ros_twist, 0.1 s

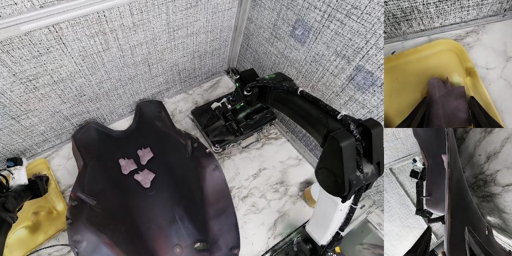R 405 -210 208, 16 87 -47, -46 -35 -82, 45. L 642 360 16, 65 -17 -74, -25 -97 0, 51. Camera 152 -2 752, 46 -27 -85, -51 -86 -1

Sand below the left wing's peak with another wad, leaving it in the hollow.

right_twist: {linear: {x: 0.007, y: 0.064, z: -0.035}, angular: {x: -0.07, y: 0.03, z: -0.02}}
right_gripper: {position: 0.046}
left_twist: {linear: {x: -0.017, y: -0.005, z: 0.054}, angular: {x: 0.07, y: 0.06, z: 0.03}}
left_gripper: {position: 0.010}
